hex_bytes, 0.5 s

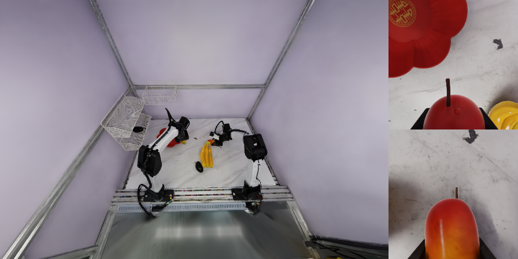R 172 844 550, -65 75 12, 20 1 98, 45. L -91 721 498, 3 96 29, 95 -12 29, 44. Camera 872, 0 77 64, 100 0 0

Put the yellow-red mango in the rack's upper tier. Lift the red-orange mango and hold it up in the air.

87C8097B47E384C7BBFFFA386445F38149C16F1FFF
